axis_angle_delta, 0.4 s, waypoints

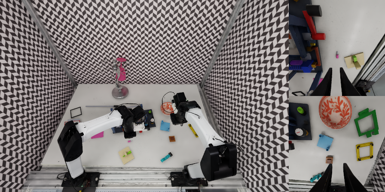R 293 -262 142, 25 -3 -97, 19 -98 8, 28. L 224 28 98, 1 -2 -100, -98 -20 0, 18. Camera -107 -60 880, 63 0 -77, 0 -100 -1

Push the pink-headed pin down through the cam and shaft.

right position: -0.5 0.3 1.9; rotation: 0.79 -0.06 0.61 5.7; gripper: 2.7
left position: -0.4 0.0 -2.7; rotation: 0.54 0.41 -0.74 2.2; gripper: 1.7
